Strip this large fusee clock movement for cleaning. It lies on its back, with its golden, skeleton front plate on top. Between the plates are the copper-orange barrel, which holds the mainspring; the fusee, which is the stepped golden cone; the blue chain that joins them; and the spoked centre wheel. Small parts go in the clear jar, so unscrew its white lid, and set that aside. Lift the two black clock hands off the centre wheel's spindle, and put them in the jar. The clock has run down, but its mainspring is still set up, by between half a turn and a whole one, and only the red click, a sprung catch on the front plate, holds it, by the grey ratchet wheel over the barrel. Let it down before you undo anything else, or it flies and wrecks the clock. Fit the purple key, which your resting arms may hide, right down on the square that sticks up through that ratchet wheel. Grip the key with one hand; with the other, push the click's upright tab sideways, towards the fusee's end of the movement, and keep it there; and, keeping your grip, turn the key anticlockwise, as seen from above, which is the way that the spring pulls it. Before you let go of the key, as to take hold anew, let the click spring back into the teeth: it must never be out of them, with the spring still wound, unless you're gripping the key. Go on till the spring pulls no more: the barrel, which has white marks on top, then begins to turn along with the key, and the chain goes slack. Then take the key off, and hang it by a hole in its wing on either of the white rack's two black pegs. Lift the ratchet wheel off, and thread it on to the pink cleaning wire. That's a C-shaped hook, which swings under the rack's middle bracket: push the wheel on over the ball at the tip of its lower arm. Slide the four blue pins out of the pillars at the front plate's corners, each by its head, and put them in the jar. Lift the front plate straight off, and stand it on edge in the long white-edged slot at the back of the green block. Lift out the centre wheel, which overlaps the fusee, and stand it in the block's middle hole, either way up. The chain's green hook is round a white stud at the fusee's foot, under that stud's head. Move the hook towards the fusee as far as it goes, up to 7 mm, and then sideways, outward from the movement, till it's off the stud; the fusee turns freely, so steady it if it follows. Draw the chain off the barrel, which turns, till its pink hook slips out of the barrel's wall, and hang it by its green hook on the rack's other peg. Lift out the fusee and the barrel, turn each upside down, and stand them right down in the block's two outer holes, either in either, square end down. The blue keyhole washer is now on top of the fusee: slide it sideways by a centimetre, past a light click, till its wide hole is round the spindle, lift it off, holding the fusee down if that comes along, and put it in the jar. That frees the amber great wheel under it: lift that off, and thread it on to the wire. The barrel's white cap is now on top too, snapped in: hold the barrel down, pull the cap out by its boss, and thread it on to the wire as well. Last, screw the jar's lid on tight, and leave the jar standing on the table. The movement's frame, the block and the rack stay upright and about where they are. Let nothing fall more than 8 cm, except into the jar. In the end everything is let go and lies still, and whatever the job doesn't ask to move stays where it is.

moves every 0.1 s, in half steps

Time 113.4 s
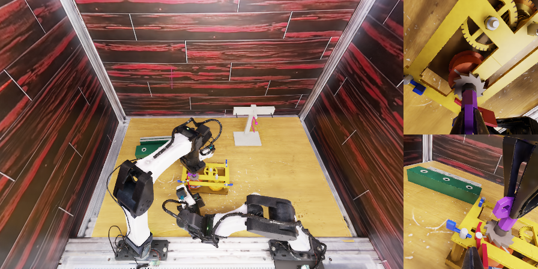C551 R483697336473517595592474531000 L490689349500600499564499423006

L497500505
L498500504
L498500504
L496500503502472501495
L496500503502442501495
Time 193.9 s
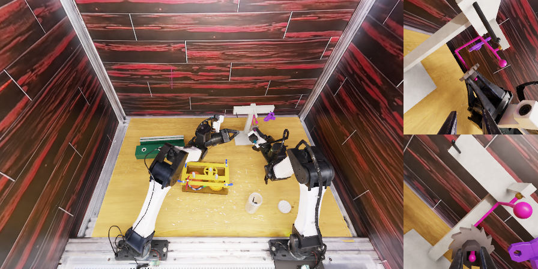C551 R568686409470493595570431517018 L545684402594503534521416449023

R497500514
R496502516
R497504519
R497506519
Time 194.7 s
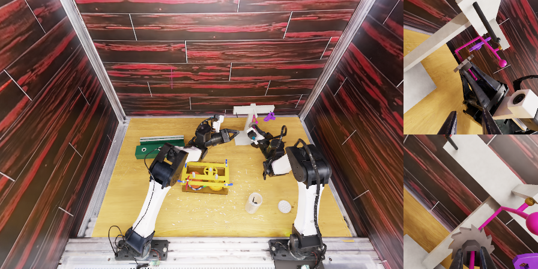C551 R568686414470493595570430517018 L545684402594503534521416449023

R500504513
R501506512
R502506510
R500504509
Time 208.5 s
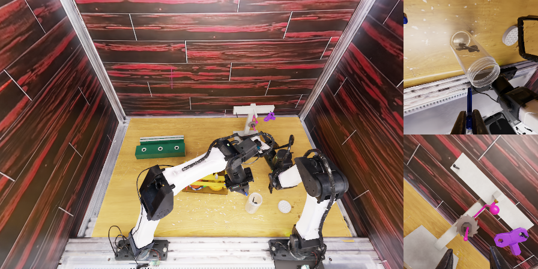C551 R568681396470494595570431517038 L543681321542587472591460512005

L547500491481500493496
L548500493483500494496
L542502492485500494496
L536502491487502495496
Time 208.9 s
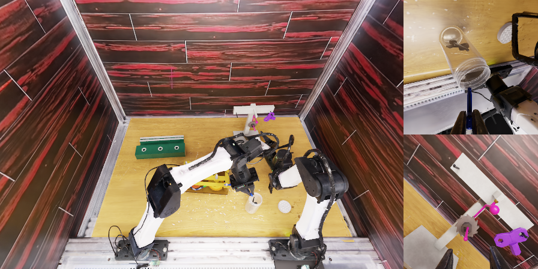C551 R568681396470494595570431517038 L548681320543585468590460515005

L533502492488502496496
L527500496491502495496
L527502496489502495496
L527504496488502496496
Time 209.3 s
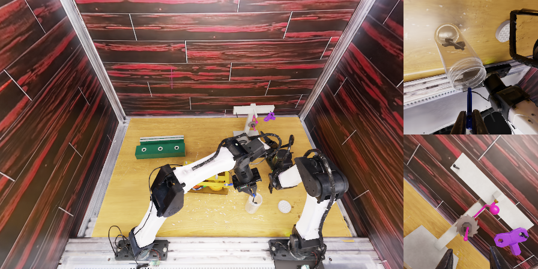C551 R568681396470494595570431517038 L551682320543584466590460516005

L529502497488502496496
L524502497491502495496
L519502494493500496496
L514500494493500496496
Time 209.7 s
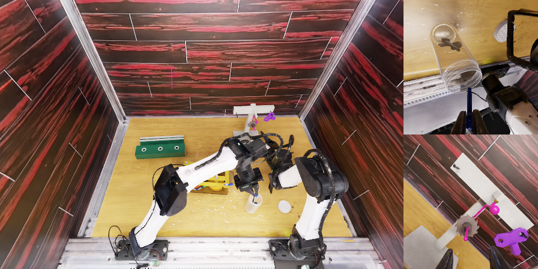C551 R568681396470494595570431517038 L552682320543583465591461517005

L515500497493502496496
L514500498494502495496
L514500498494502495496
L512502499496502495496
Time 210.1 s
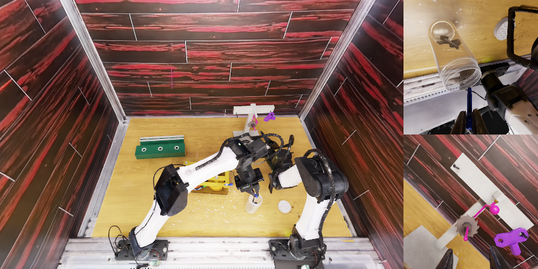C551 R568681396470494595570431517038 L553682319543583463590461517005

L511500501
L508498502
L505496503
L503498504
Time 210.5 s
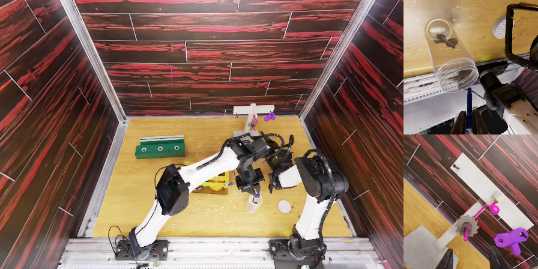C551 R568681396470494595570431517038 L554682319544582462590460517005

hold
hold
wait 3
L498504499
L498508499
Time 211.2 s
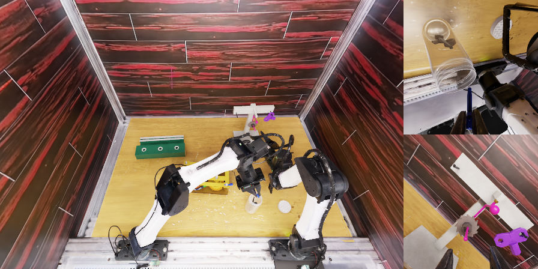C551 R568681396470494595570431517038 L554682319544581462590459517005

L501516498
L500526496
L499532493
L501532494
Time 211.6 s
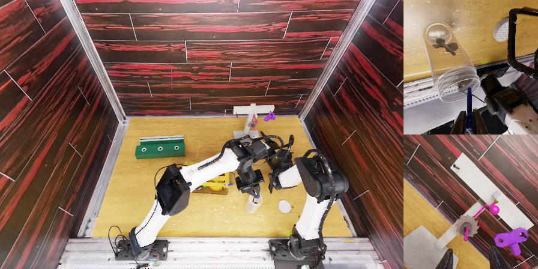C551 R568681396470494595570431517038 L554686319544581462590460517005

L502522492
L504512493
L502506492
L501502494
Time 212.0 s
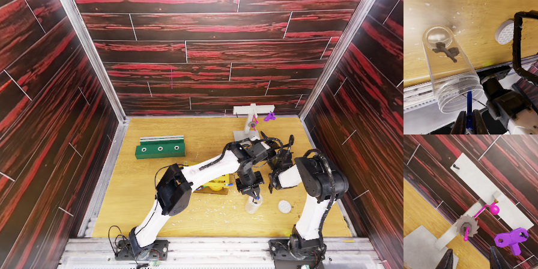C551 R568681396470494595570431517038 L555688319544581462590459517005

L498500495499498502515
L496500494499498502515
L495500493499498502512
L495502493
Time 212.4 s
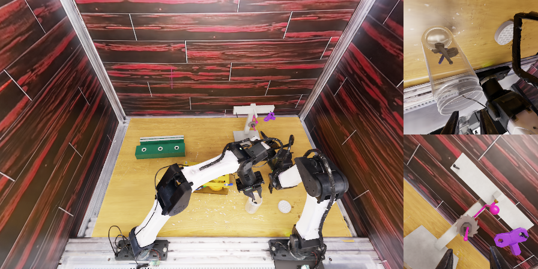C551 R568681396470494595570431517038 L555689319544581462590459517019

L496498494
L498492495
L499488497
L498488499
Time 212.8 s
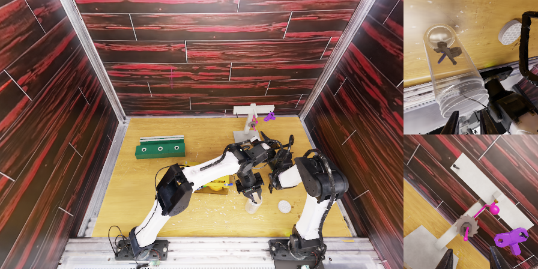C551 R568681396470494595570431517038 L555690318543581461590460518019

L497484501
L499480502
R496500495496498498500 L495470504
R492500489494496499500 L491460509503500499500
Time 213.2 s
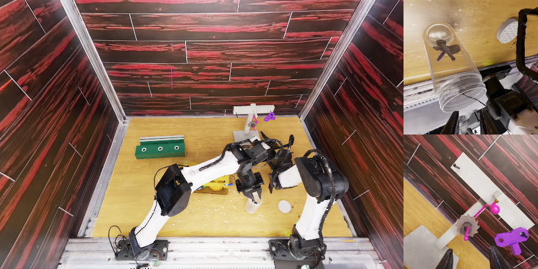C551 R568681396470494595570431518038 L555688318544581462590460518019

R481500475486490497500 L475448523509498500500
R474498462478486495500 L457444536513498500500
R466502453471482494500 L435450548518498500500
R462510451465482493500 L424456565523496498500
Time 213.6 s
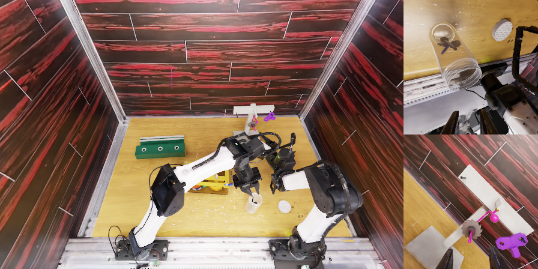C551 R565676390464500593568431526038 L550680322546582467589458517019

R465526455461482493500 L425470563523498498500
R467542454457482492495 L423484559524498501500
R468546452455482491495 L425492558523500503500
R466544451457482492500 L425494558524500501500
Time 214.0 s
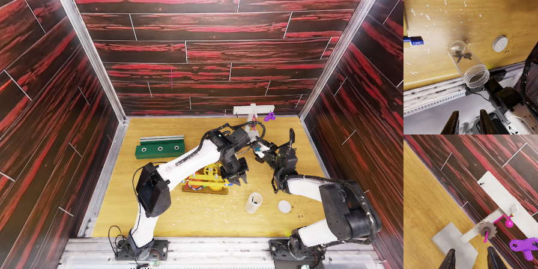C551 R560676383456515589563435542034 L539675330548585476588455516019

R466538449457482492500 L426488565527500500500
R466532449459482492500 L426484565528502498500
R466524453462482492500 L430482566528502498500
R466518453463480492492 L428484566528502498500
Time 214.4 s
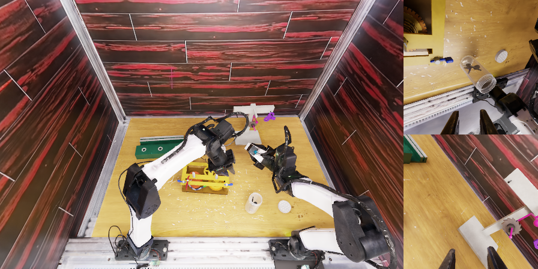C551 R555679375450532580557442558032 L527672339549586487587452512019

R465518450463480492492 L426484565530502499500
R467518450465482493500 L429486565530502499500
R461520440461478493495 L429484565530502499500
R456520432456476493500 L430482566530502499500
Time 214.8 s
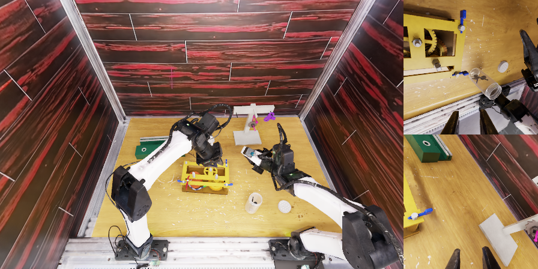C551 R549681367444546569549451572023 L516669347550586498586450509019

R452520426453474491500 L443488554524502501500
R452524419450474492500 L458492542520504501500
R455532416448474491500 L477498527513506502500
R457536413446474492500 L488502519509504500500
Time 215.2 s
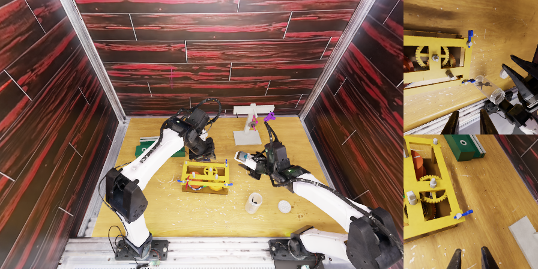C551 R541683356438561550536466587022 L511667352551586504586449505019

R459538418448476491500 L492504516506504501500
R463540427452478493500 L493504514506502501500
R471538438458482494500 L493502514506502501500
R482526457471488496500 L493502514
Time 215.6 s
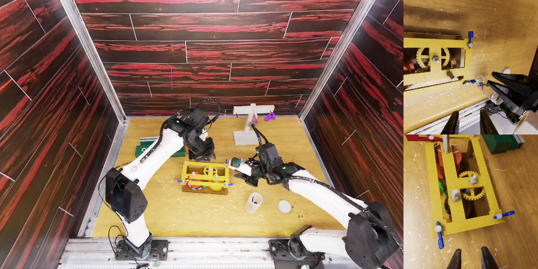C551 R536688346437572530526483595022 L510668352551586504586449504019

R483516467476490499500 L494502512
R481512472479490501500 L498502508
R479512476479490501500 L500502504
R481510477482490500500
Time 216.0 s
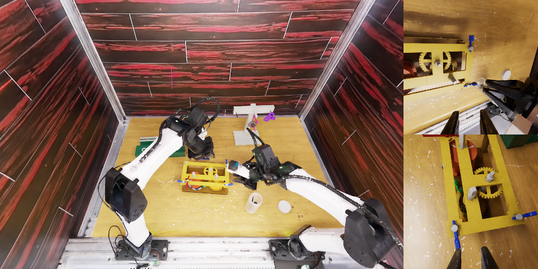C551 R535691342437574522522490597022 L510668354551586506586449502019

R483508480482492500500
R486504484487494500500
R486506484487494500500
R486508484484494501500
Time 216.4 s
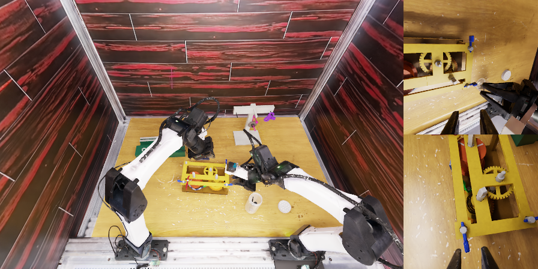C551 R533692340437576517520494598022 L510668354550586506586449502019

R486506484486494502500
R488504489488494501500
R490500493490496502500
R491498495493496501500
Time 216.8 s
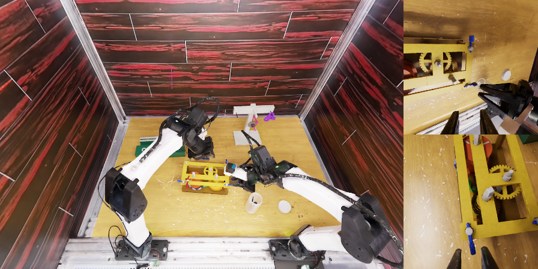C551 R533693339437577514519497598022 L510668354550586506586449502019

R493498496493496501500
R493498496493496501500
R493498496495496502500
R495500497
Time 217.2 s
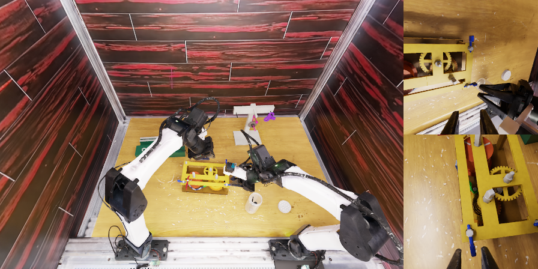C551 R532692339437577512518499598022 L510668354550586506586449502019

R497500496
hold
hold
hold
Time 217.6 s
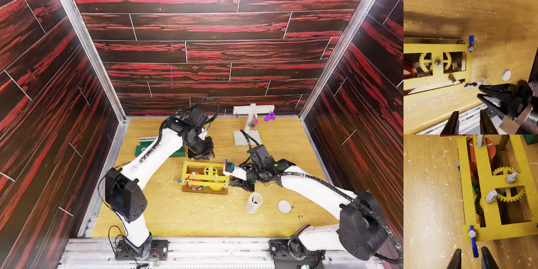C551 R532692338436576511517500598022 L510668354550586506586449502019

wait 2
R501506503500498500500
R502508505500494500500
R504518506500486500500
R504520506502480501500
R505520507502480501500
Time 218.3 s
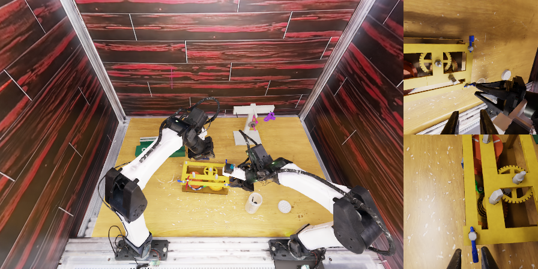C551 R531695339436577506511501599022 L510668354550586506586449502019

R504518505502482501500
R503514504504484502500
R504514502502484501500
R505512503502488501500
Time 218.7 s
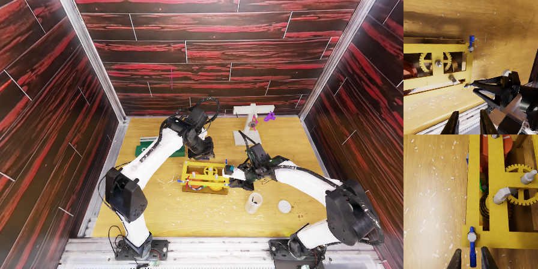C551 R531698339436577501502501600022 L510668354550586506586450502019

R505510503502492501500
R504508500
R504506500
R504506500
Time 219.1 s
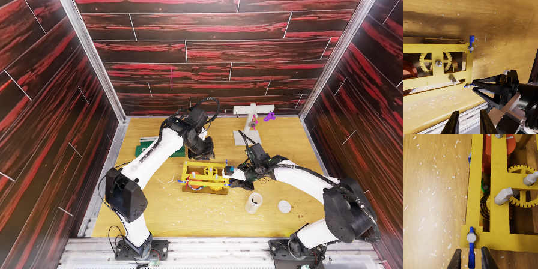C551 R531699339435576500499500600022 L510668354550586506586450502019

R506506501
R506506501
R506506501
R504506500
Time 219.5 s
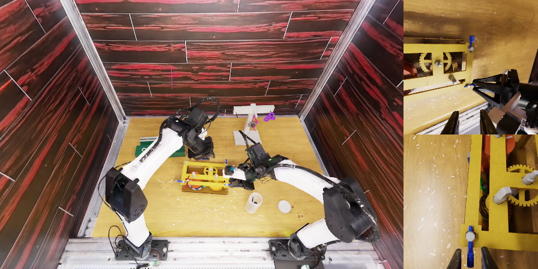C551 R532699340435576500499500600022 L510668354550586506586450502019

R503506499
R502506496
R502506496
R502504496
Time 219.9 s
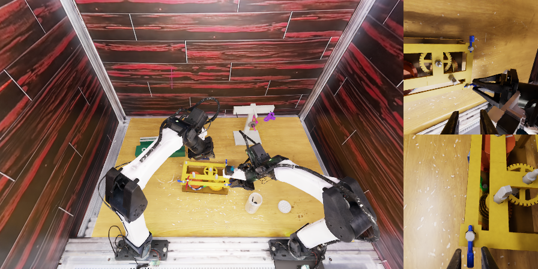C551 R532699339435576500500500600022 L510668354550586506586450502019

hold
hold
hold
R500502500498500499479
R500500500498500499479
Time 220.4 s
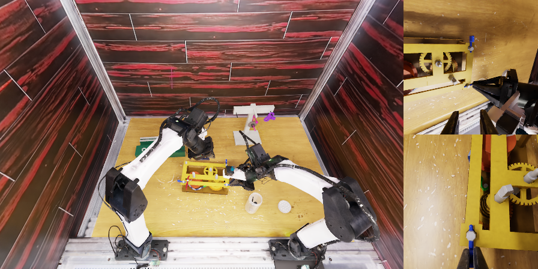C551 R532699339435576500500500600006 L510668354550586506586450502019

R500500500500500500494
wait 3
R503500499
R504500500
R512500499
R518500500
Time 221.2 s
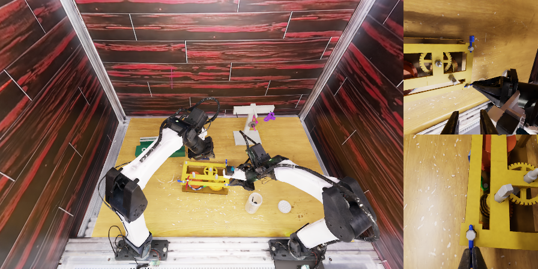C551 R532699339435576499499500600005 L510668354550586506586450502019

R522500500
R525500499
R525500499
R525500499
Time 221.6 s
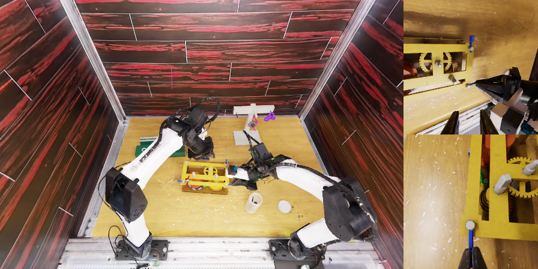C551 R535699339434575498499502600005 L510668354550586506586450502019

R528500498
R523498498
R521498499503500495496
R513496496
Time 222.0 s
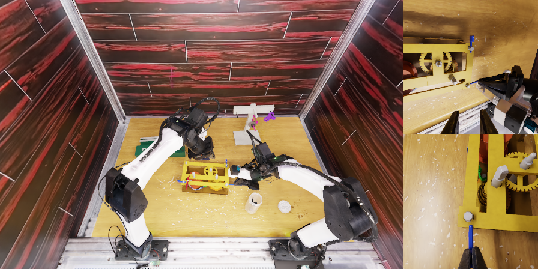C551 R537700340434575499499501600005 L510668354550586506586450502019

R512496495
R511496497
R511496497
R508496497
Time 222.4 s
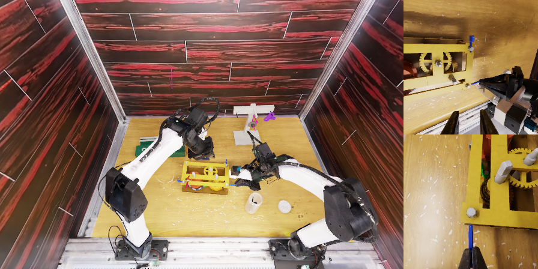C551 R538700339435576498499502600005 L510668354550586506586450502019

R504494500
R501496503
hold
hold
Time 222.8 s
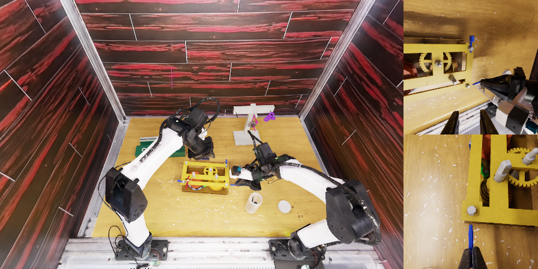C551 R539699339435576499499501600005 L510668354550586506586450502019

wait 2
R501498503
R502494501
R506484501
R511472501
R517458497502500496496
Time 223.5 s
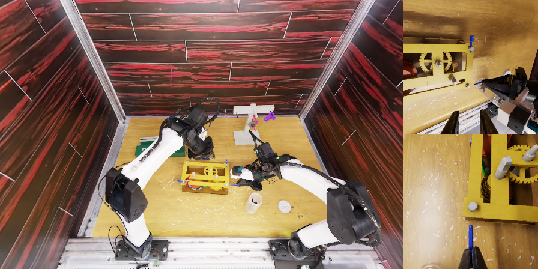C551 R540698339436577498499501600005 L510668354550586506586450502019

R518448496504498493496
R523448482506494480496
R526456471504492471496
R532464460503490459496
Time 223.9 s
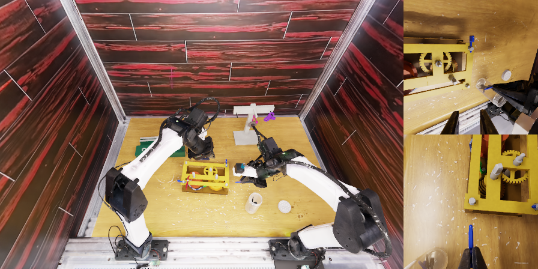C551 R543690338443582501498497600005 L510668354550586506586450502019

R536468451504488453496
R542472449504488448496
R546472449503490445496
R548474450503490445496
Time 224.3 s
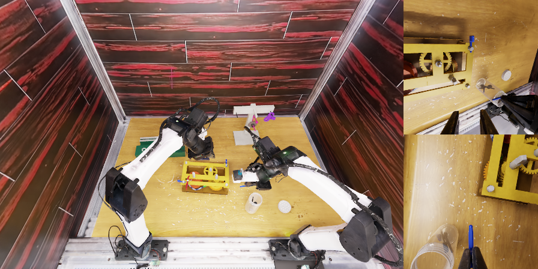C551 R546685331462593501488494599005 L510668354550586506586450502019

R549478453505492446496
R542486466503496459496
R540490471504498462496
R537492476502500465496
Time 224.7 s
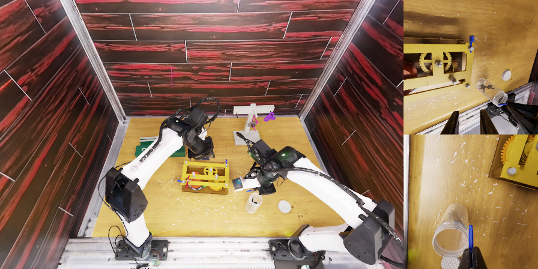C551 R551683326482598502481494598005 L510668354550586506586450502019

R531490475503500468496
R524490483504502475496
R521494486505502478496
R520494488504502479496
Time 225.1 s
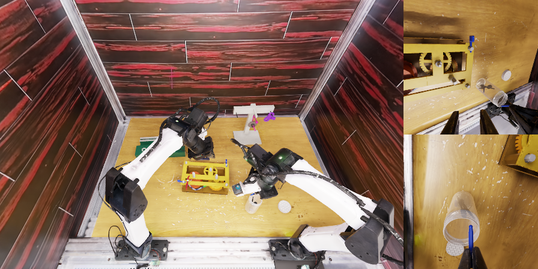C551 R554682323494600503478495598005 L510668354550586506586450502019

R519494485504500479496
R516494486503500481496
R514494489504500484496
R514494491503502486496
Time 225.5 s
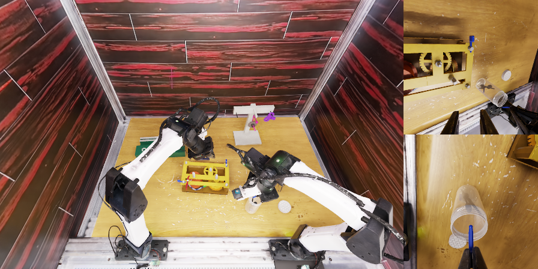C551 R556683321501600504476496597005 L510668354550586506586450502019

R510494494504502488496
R507494495502502492496
R506496496501504494496
R505496498
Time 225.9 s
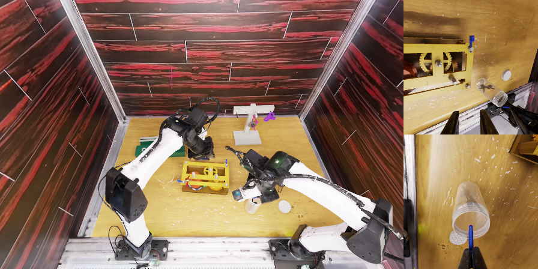C551 R556682320504600505476496597005 L510668354550586506586450502019

R504496497
R504496497
R501496498
hold
